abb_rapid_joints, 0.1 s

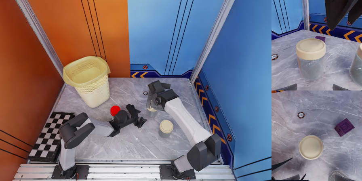R joints 25 85 83 -60 18 33, 308 -193 187, 54 -8 -84, -20 -98 -3, 74. L joints -50 115 52 52 7 1, 322 -114 64, 53 -83 -18, -84 -54 0, 74. Camera -126 -67 881, 64 0 -77, 0 -100 0
T_ROB_R: MoveAbsJ [25.4,84.8,82.9,-59.6,17.8,32.6], vmax, fine, tool0;
T_ROB_R: g_MoveTo 74.0;
T_ROB_L: MoveAbsJ [-50.2,115.4,52.4,52.4,6.7,1.3], vmax, fine, tool0;
T_ROB_L: g_MoveTo 74.0;

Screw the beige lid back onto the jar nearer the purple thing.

T_ROB_R: MoveAbsJ [25.4,85.0,82.8,-60.4,18.0,31.9], vmax, fine, tool0;
T_ROB_L: MoveAbsJ [-50.3,115.7,52.5,52.1,6.6,1.5], vmax, fine, tool0;
